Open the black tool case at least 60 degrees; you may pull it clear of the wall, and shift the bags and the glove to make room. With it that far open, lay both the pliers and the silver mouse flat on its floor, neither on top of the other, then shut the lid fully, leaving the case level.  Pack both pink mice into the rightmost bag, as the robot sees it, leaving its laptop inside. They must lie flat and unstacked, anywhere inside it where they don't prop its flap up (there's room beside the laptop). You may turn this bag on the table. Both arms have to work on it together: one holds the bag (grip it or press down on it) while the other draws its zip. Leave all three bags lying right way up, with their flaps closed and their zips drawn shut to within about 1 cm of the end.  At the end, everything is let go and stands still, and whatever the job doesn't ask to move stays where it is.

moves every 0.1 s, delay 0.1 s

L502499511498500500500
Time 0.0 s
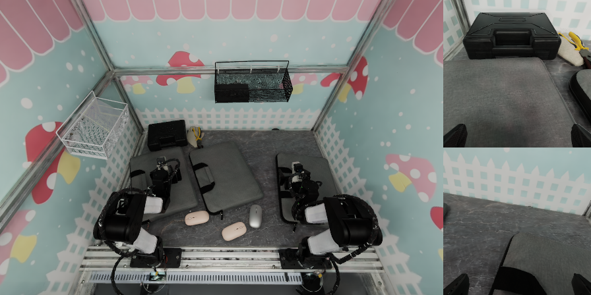C551 R584691373496517599599487506092 L428699380483533593598501518092

L505498522496499499500
L509495546493499499500
L514493563491498498500
L515495569489497498500
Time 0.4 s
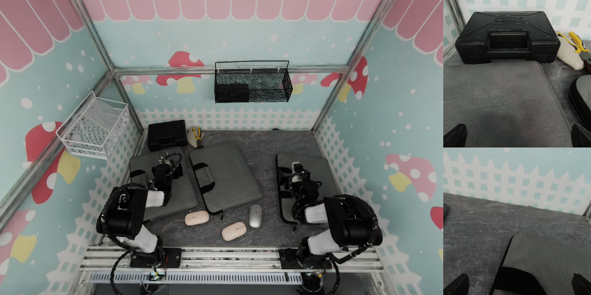C551 R584691373496517599599487506092 L430698389483537591598501517092

L514501565486497498500
L512507558484496498500
L511509555483496498500
L511510550483496498500
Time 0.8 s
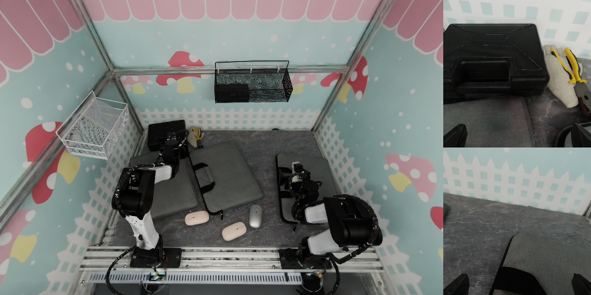C551 R584691373496517599599487506092 L436694413483544588598501518092

L510510547484496498500
L508511535486497499500
L506513525487497499500
L503514509490498500500
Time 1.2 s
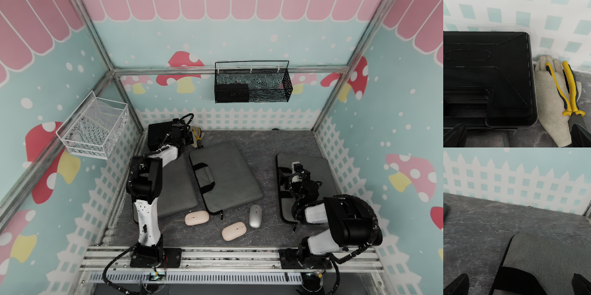C551 R584691373496517599599487506092 L440693430483554583598501520092

L501512502493498500500
L500509498495498500500
L501505500497498500500
L501502502
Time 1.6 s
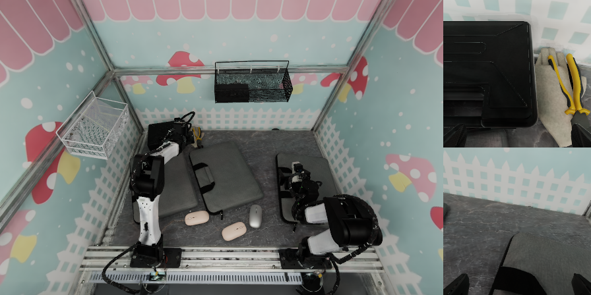C551 R584691373496517599599487506092 L440696430482560578598502521092

L501500504
L501499504
hold
hold
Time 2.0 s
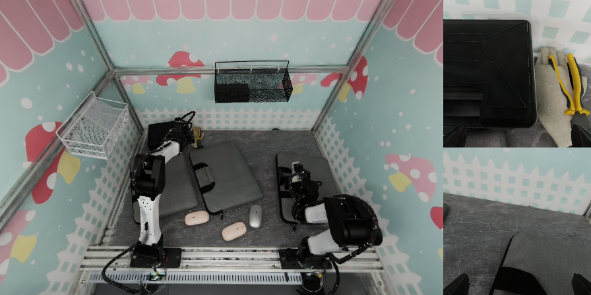C551 R584691373496517599599487506092 L440696431481560578598502522092

hold
hold
hold
L495500508502501500500
L490500516503501501500
